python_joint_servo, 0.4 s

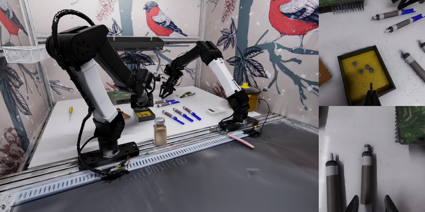R joints 13 133 105 -51 -36 -73, 447 -98 47, 1 61 -79, 100 -1 0, 36. L joints -51 69 22 5 -18 -23, 232 96 81, 68 -35 -64, -39 -92 9, 3. Camera -511 336 390, 85 -37 -37, -40 -92 0
right.servo_j([0.235, 2.329, 1.832, -0.899, -0.621, -1.267])
right.gripper.move(0.036)
left.servo_j([-0.897, 1.198, 0.379, 0.093, -0.322, -0.397])
left.gripper.move(0.003)

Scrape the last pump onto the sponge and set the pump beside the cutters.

right.servo_j([0.242, 2.329, 1.747, -0.813, -0.622, -1.262])
right.gripper.move(0.037)
left.gripper.move(0.000)
